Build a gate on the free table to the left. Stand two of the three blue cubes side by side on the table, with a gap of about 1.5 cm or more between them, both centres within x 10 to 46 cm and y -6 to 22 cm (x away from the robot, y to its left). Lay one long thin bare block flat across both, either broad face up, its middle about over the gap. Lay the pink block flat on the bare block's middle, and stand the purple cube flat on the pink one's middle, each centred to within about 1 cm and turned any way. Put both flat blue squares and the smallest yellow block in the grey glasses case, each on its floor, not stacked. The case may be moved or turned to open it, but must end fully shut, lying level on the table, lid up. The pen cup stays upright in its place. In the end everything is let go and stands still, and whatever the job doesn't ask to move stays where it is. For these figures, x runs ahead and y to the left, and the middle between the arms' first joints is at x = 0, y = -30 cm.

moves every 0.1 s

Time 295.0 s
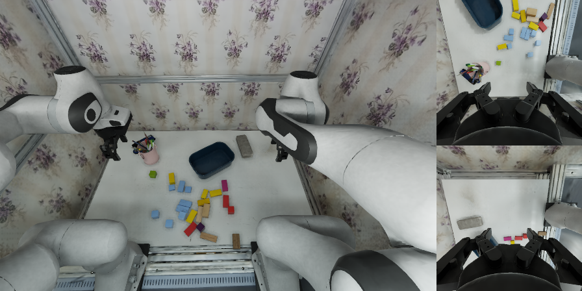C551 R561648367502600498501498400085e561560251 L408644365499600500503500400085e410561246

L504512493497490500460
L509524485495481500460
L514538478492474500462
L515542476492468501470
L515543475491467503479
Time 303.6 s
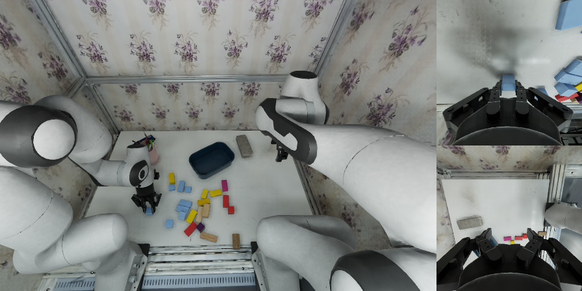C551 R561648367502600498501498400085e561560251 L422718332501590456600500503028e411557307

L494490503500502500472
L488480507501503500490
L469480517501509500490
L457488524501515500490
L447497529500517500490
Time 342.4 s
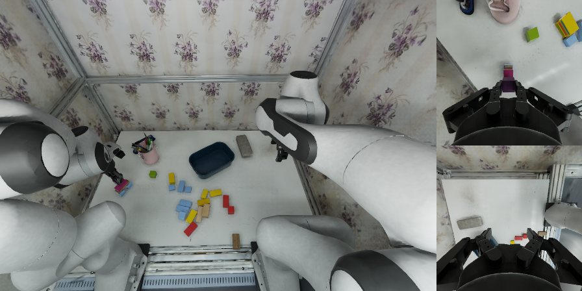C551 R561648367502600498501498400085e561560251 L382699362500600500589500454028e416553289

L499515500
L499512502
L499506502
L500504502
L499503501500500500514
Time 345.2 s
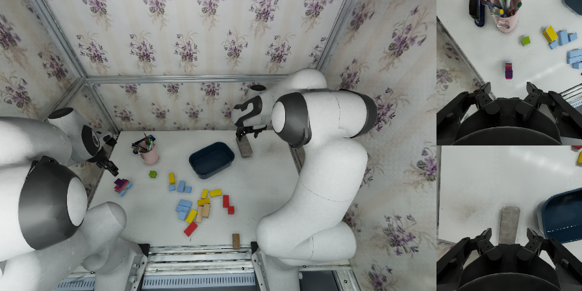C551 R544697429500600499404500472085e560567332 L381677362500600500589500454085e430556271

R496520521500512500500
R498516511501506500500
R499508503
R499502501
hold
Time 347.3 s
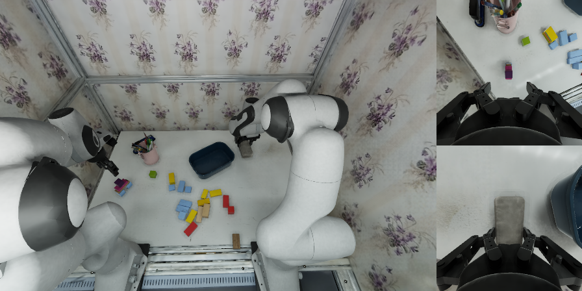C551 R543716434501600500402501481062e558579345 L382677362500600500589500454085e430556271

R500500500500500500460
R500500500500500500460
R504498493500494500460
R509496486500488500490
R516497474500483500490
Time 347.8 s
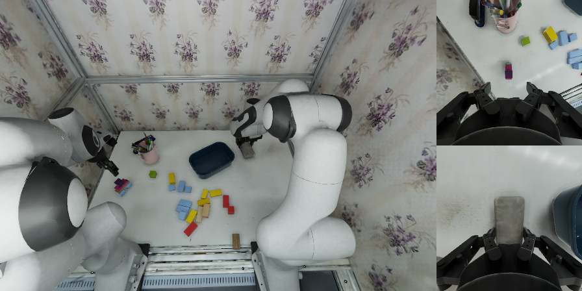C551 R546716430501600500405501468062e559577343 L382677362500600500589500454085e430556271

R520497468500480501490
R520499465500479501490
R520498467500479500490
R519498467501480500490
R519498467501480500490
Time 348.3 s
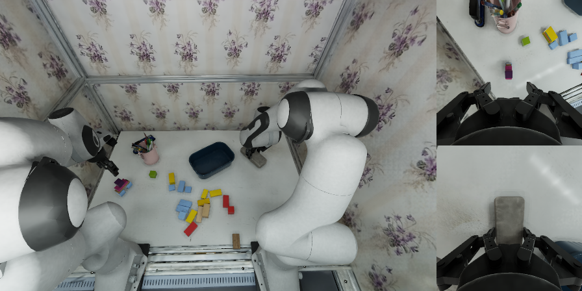C551 R556716413501600499425500434062e565570335 L382677362500600500589500454085e430556271

R520499466501479501490
R520499467500479500490
R519498468500480500490
R519498468500480500490
R519498467501479501490
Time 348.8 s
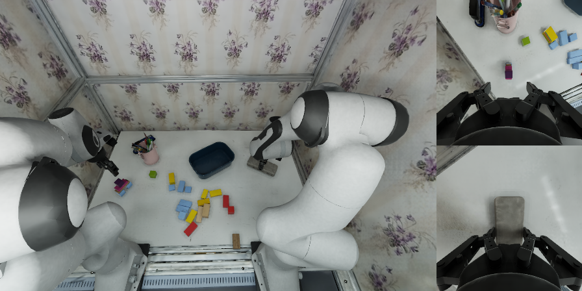C551 R567716396500600499457499410062e570564326 L382677362500600500589500454085e430556271

R520499467501479500490
R520499467501479500490
R519498468500479500490
R520498469500480500490
R519498469500481500490
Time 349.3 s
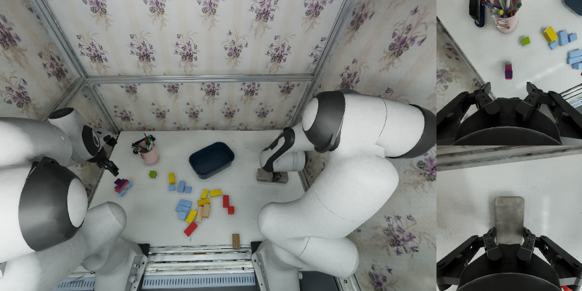C551 R578715380500600499495499400062e572560318 L382677362500600500589500454085e430556271

R513499476501488500490
R510499482501496500490
R504499492
R501499497
hold
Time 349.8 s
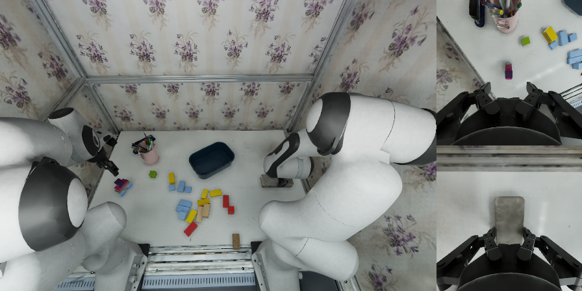C551 R581715374501600500503500400062e573559314 L382677362500600500589500454085e430556271

hold
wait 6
R500498501495500500490
R500497501490500500490
R500494505482500500490
R500493506479500500490
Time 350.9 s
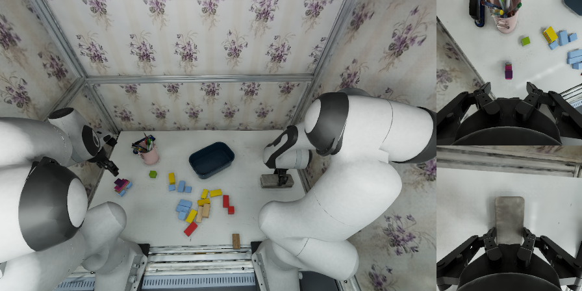C551 R581713374501598482503482402062e573560316 L382677362500600500589500454085e430556271

R500494507475500500490
R501495508475500499490
R502496509474500498490
R503496510474500498490
R503496509473500499490
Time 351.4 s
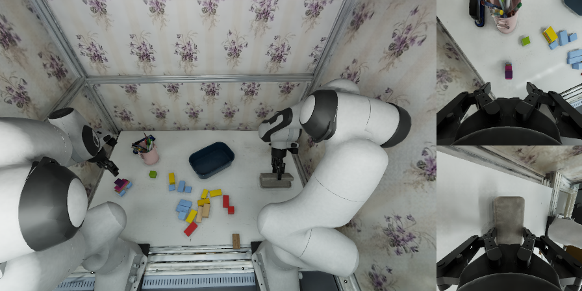C551 R580710376501580440503440420062e578572334 L382677362500600500589500454085e430556271

R504496510474500499490
R504496510474500498490
R504495511474500498490
R503496511476500498490
R504497511479500498490
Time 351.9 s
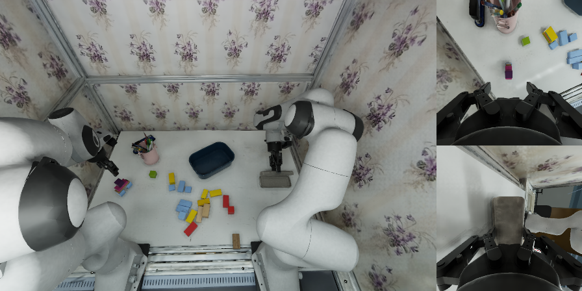C551 R580709380502545411502411455062e580595354 L382677362500600500589500454085e430556271

R503497508483500498490
R503497507485500499490
R503499505492500499514
R503500503497500499509
R503499501500499499509
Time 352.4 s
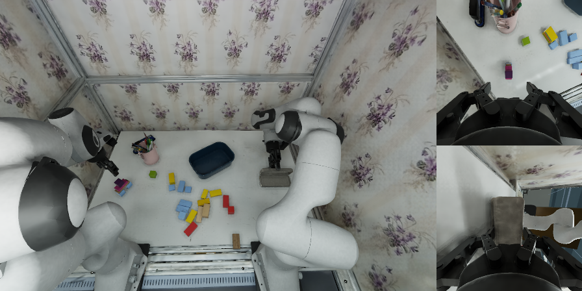C551 R580708383502529404502404471070e578609361 L382677362500600500589500454085e430556271

R503498499500499499505
R502500501
R503500504
R502499511
R502498516
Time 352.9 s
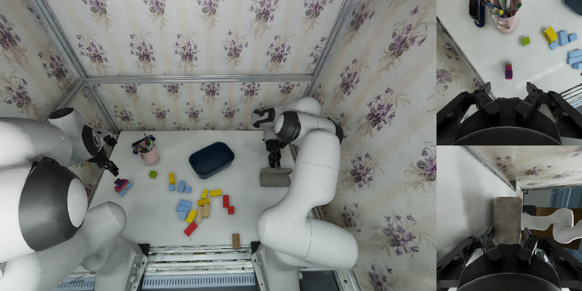C551 R580707385503530405501405470072e578610362 L382677362500600500589500454085e430556271

R502498517
R502498517
R502498512
R502499509
R502500504
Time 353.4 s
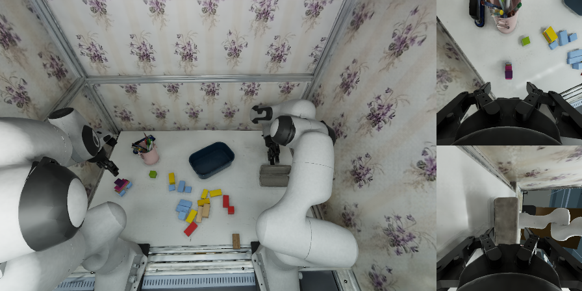C551 R580706392503530405501405470072e576616364 L382677362500600500589500454085e430556271

R502501502
R502501500
R503500500
R503500500
R502500500
hold
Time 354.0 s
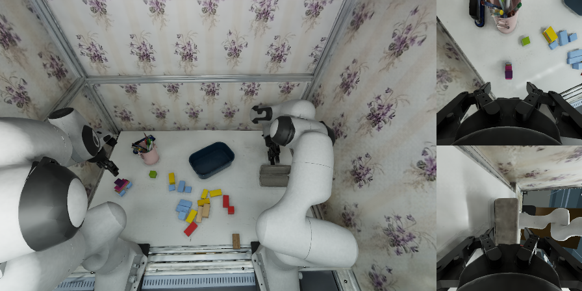C551 R580706392503529404501404471072e576617364 L382677362500600500589500454085e430556271

hold
hold
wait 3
R500486500
R500471500
R497452499
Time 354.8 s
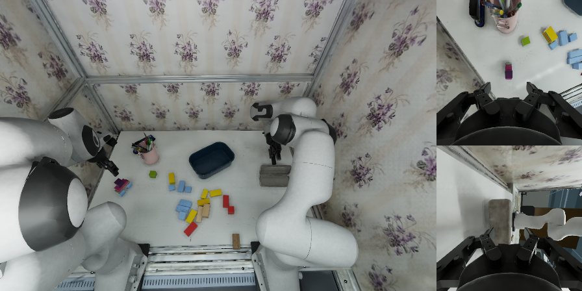C551 R581698392504529404501404471072e575611362 L382677362500600500589500454085e430556271

R492444497
R471459487507498507460
R453476480515495515460
R441497471521492518460
R442507470522491519460
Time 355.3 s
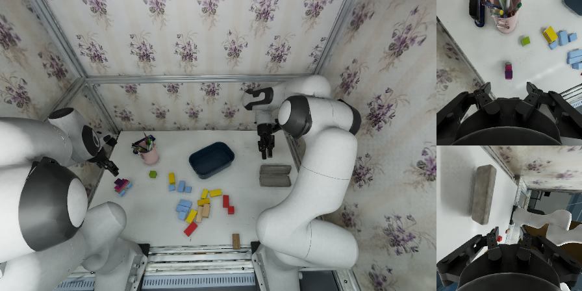C551 R560683385504551414526416452047e571583347 L382677362500600500589500454085e430556271

R444518473522489518460
R444520473522488517460
R443519474523486516467
R444517474523485515476
R445517475523483514485
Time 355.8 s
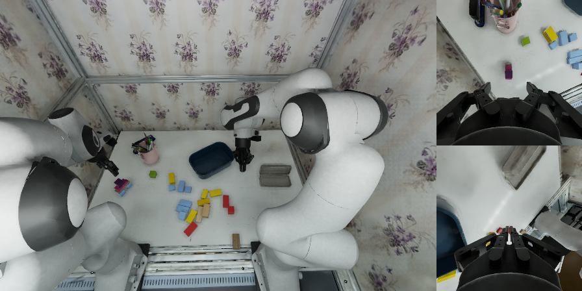C551 R530692373503582443564454438004e561563324 L382677362500600500589500454085e430556271

R443518475523483513494
R443517475522482510500
R444517475522481509500
R446517478522481507500
R451516479521482505499
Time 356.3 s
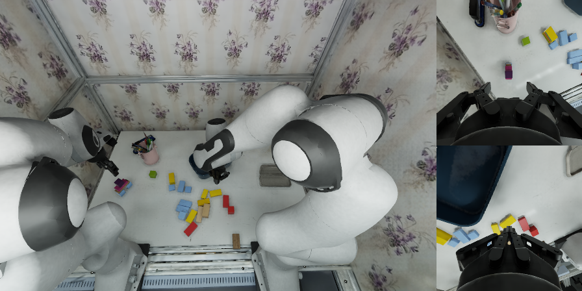C551 R499700360501598481590491457001e550557307 L382677362500600500589500454085e430556271

R460516483518485503499
R467516488515488502499
R482517493509493501499
R491516497504497500499
R498508501
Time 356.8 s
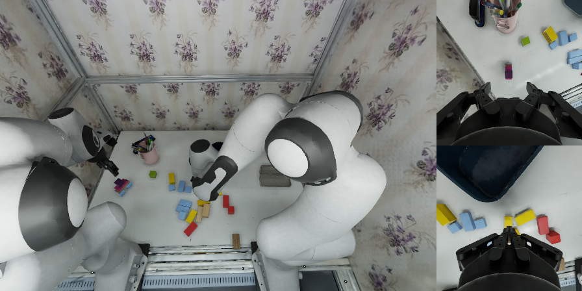C551 R486708355500600499596500472001e546558311 L382677362500600500589500454085e430556271

R499502501
hold
R502500499
hold
hold
hold
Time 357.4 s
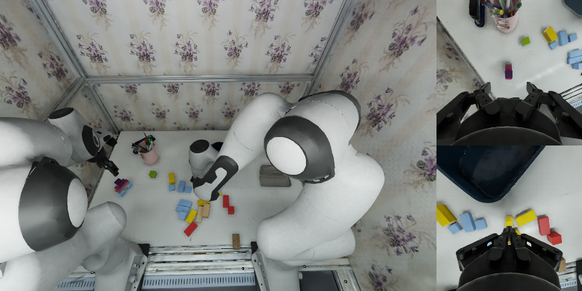C551 R486708355500600500596500472001e546559313 L382677362500600500589500454085e430556271

hold
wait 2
R499509499500501500499
R499518499
R498522499
R499519502
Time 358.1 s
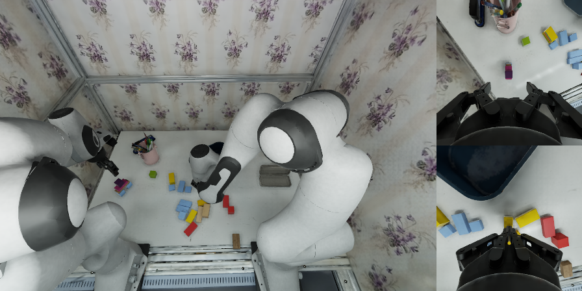C551 R486715354500600499596500471001e545562319 L382677362500600500589500454085e430556271

R499511503
R499507501
R499505501
R500505501
R499505500
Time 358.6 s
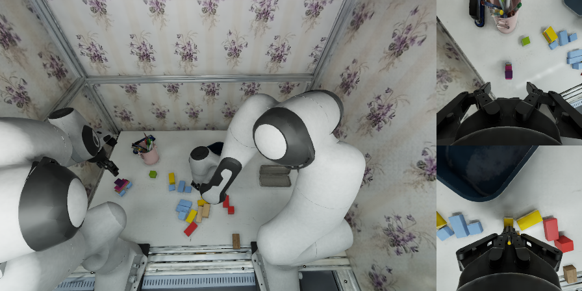C551 R486717355500600501596500471001e544563322 L382677362500600500589500454085e430556271

R498505501
R495505501
R492505502
R492505501
R492505501
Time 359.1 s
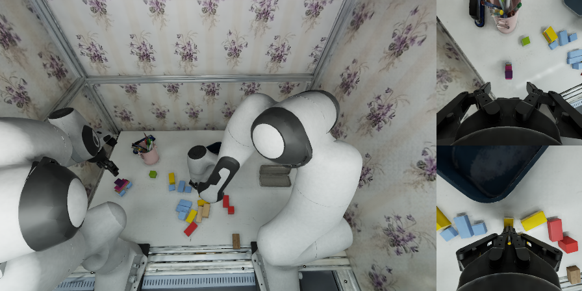C551 R483717356500600501596500471001e543564323 L382677362500600500589500454085e430556271

R496504499
R497503499
R499499498499501500538
R499495498499501500538
R500493499499500500536
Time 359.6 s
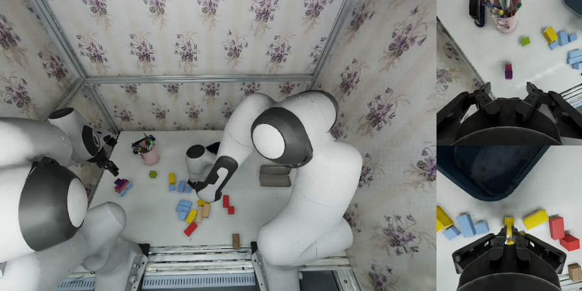C551 R482716356500600500595500470017e543564322 L382677362500600500589500454085e430556271

R501492501500500500527
R501496500500500500518
R501499499500499500510
hold
hold
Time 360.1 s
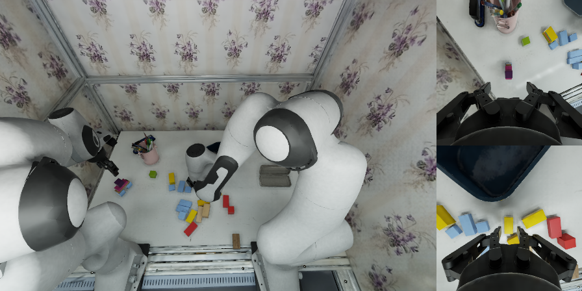C551 R482714356500600500595500470039e544563321 L382677362500600500589500454085e430556271

hold
hold
R500501503
R500503505
R499507505
R499510502
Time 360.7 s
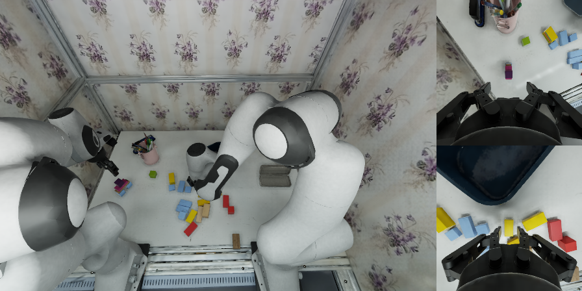C551 R483716357500600500596500471039e543564322 L382677362500600500589500454085e430556271

R499512500
R499511500
R499508502
R499505501
R499501501500501500461
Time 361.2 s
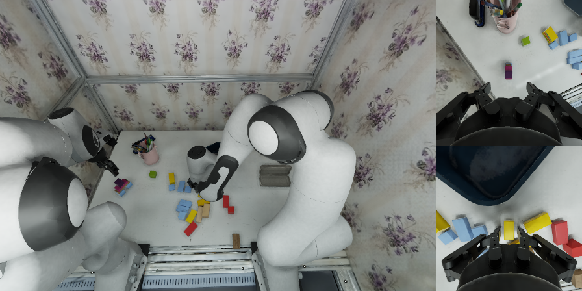C551 R483719357500600500595500470038e542566326 L382677362500600500589500454085e430556271

R499500500500501500461
R499500500500500500464
R499500500500500500473
R500500500500500500477
R500500500500500500477
R502484501500500500477
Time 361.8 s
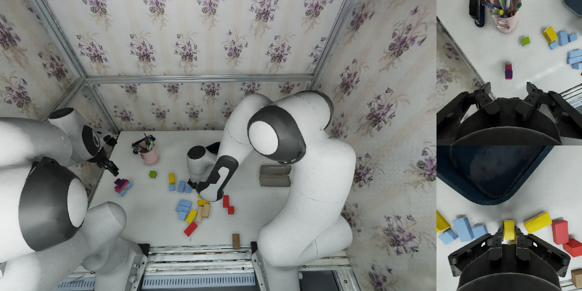C551 R482719357500600500595500470023e542566326 L382677362500600500589500454085e430556271

R504469501
R531465504500498499490
R554475504500495499490
R570490507499494500490
R568495509500494501490
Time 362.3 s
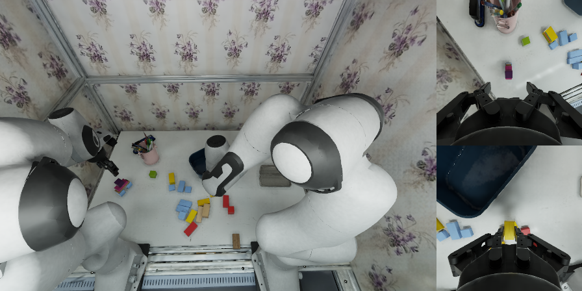C551 R505707361501600500597499476023e549556306 L382677362500600500589500454085e430556271

R565497508500494501490
R567497509500494501490
R569497509500494500490
R568497510500494500490
R568497509500494500490
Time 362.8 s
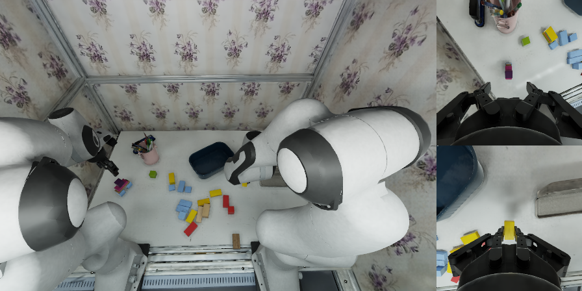C551 R540705367500600500599500487023e553554297 L382677362500600500589500454085e430556271

R568497509500494500490
R567497509500494500490
R566497509500494500490
R556499508499495500490
R547502508499495500490
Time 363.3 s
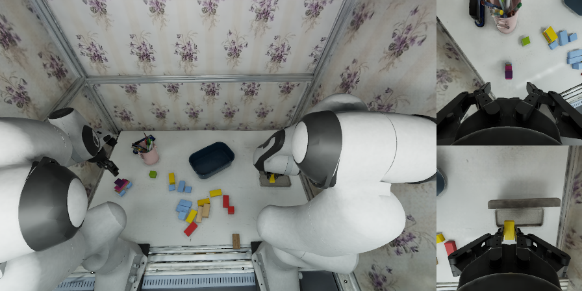C551 R573704372500600500600500497023e560554299 L382677362500600500589500454085e430556271

R528508505499497500490
R518511503
R506508501
R502502501
R500499500
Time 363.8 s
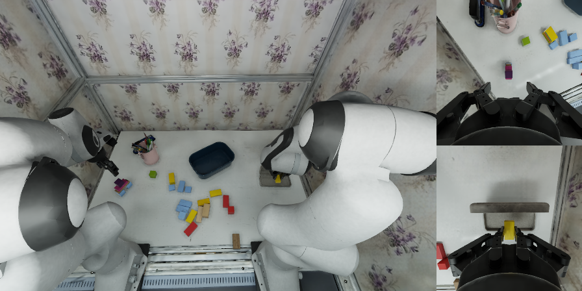C551 R580707373500600500600500499023e565555305 L382677362500600500589500454085e430556271

hold
hold
hold
R501507502500499500490
R501515506
R502521507
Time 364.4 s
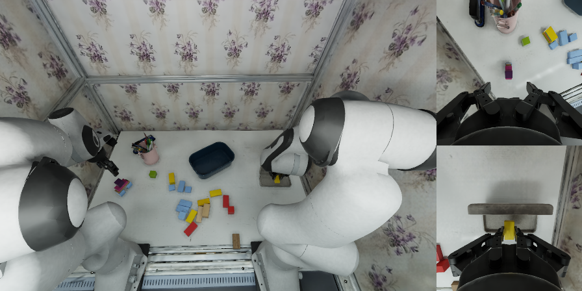C551 R580711374500600499600500500023e567556309 L382677362500600500589500454085e430556271

R503522506
R502516503
R501513502
R500508501
R501505501
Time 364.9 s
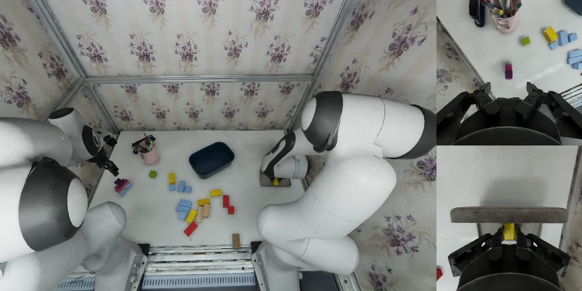C551 R580718375500600499600500500023e572560318 L382677362500600500589500454085e430556271

R501502501501499499514
R500501501501499499509
R499501501500500500509
hold
hold
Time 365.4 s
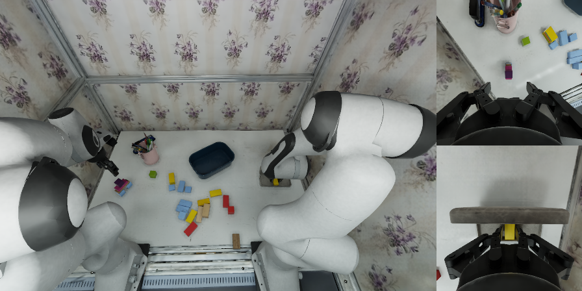C551 R580718375500600500600500500032e572560318 L382677362500600500589500454085e430556271

hold
hold
hold
hold
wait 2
R500485500
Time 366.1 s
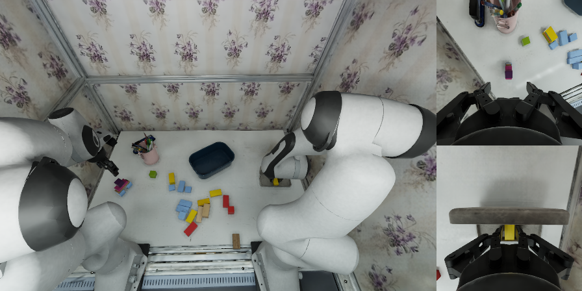C551 R580718375500600500600500500032e571560316 L382677362500600500589500454085e430556271

R500469500
R482459496500494500511
R461462492500487500511
R439480491500481500509
R435491492500477500500
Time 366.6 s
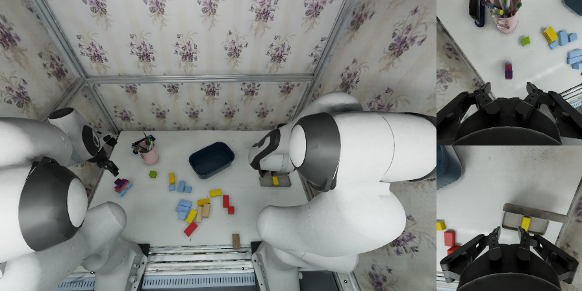C551 R566702374500600500598500519043e559554299 L382677362500600500589500454085e430556271

R434499491500476500500
R435498492500477500500
R435495493500477500500
R435496492500477500500
R435496493500477500500
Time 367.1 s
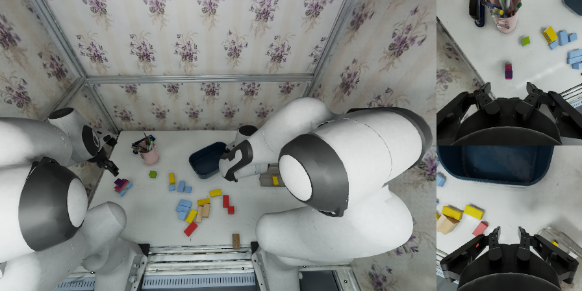C551 R527701369500600500576500565043e551554296 L382677362500600500589500454085e430556271

R435498493500476500500
R435498494499476500500
R436497495499476500500
R436497495500476500500
R435497494500477500500
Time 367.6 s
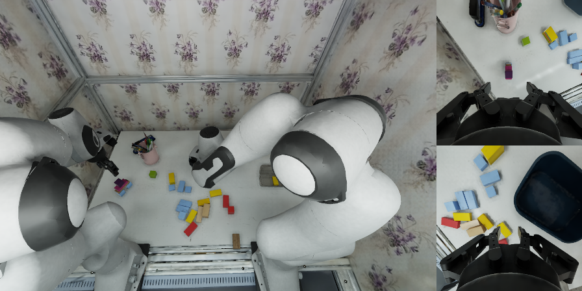C551 R491699364499600500538500593043e547556304 L382677362500600500589500454085e430556271

R437500494500478499500
R438501495500478499500
R452510497500483499500
R464518498500488499500
R485523501501495499500
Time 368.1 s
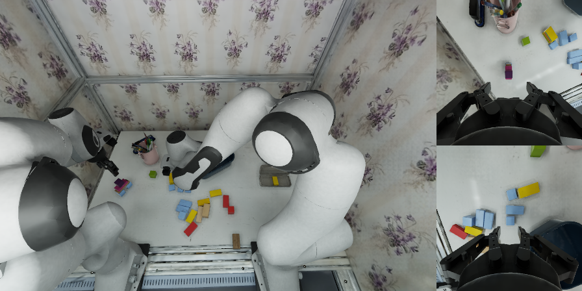C551 R465704361500600499507501600043e541563320 L382677362500600500589500454085e430556271

R495521502
R502510502
R500502501
hold
hold
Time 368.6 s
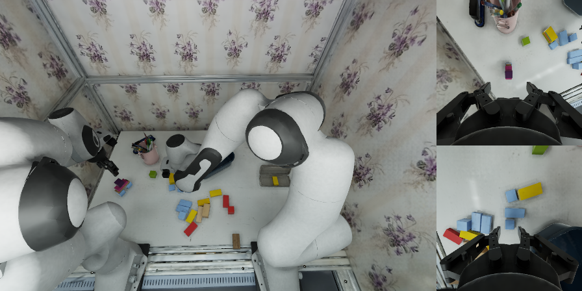C551 R464708361500600499507501600043e539566324 L382677362500600500589500454085e430556271

hold
hold
R501510500
R501520501
R500526500
R499523502
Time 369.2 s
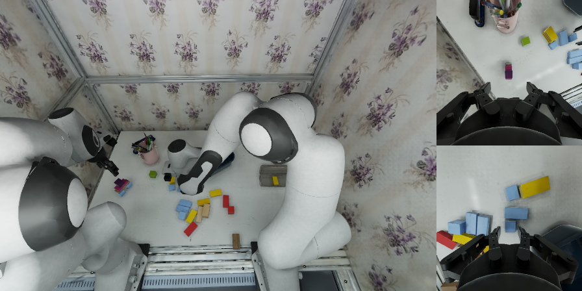C551 R465716361501600499507501600043e537569328 L382677362500600500589500454085e430556271

R498514502
R498510501
R499506501
R499504501
R499501501500500501460
